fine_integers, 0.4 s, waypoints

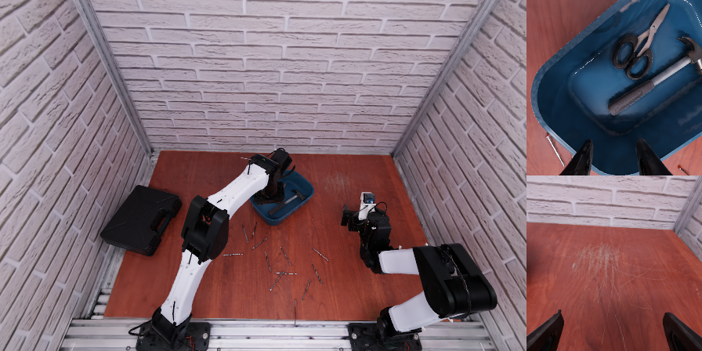R 389 -298 93, 93 -9 -35, -7 -99 9, 89. L 413 26 97, 19 -9 -98, 5 -99 10, 39. Camera -106 74 887, 63 -2 -78, 0 -100 3
38904,-29820,9329,24892,-28,17265,8900,41327,2648,9682,30312,955,2835,3896

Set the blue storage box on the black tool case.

38912,-29813,9349,24888,-31,17274,8900,39650,5098,11208,29738,6976,3405,3984
